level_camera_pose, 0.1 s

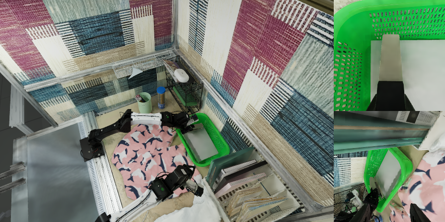R 124 919 296, 63 59 51, -35 80 -50, 52. L 164 1054 649, 67 70 24, 32 2 -95, 26. Camera 1152, 0 80 60, 100 0 0
R531730324563559551465580450052 L541763412567570524532502405026

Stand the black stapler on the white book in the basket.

R531730324563559551465579450053 L545758413573564525532500405000
